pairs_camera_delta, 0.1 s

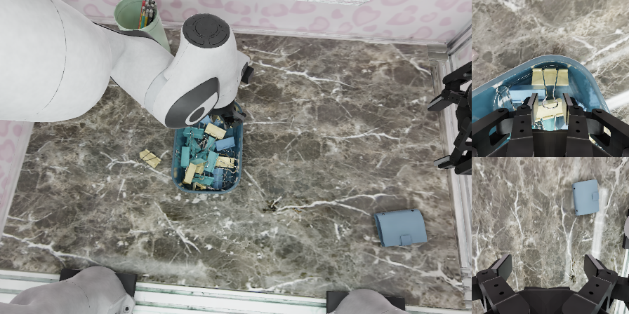R 316 -35 470, -1 27 96, -6 96 -27, 85. L -39 -92 752, 1 28 96, 87 47 -15, 30. Camera 754, 0 -28 -96

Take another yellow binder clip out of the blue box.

L: position x=+0 y=+0 z=+0 rotation rx=-0.1 ry=-0.1 rz=+0.0 grip=-3
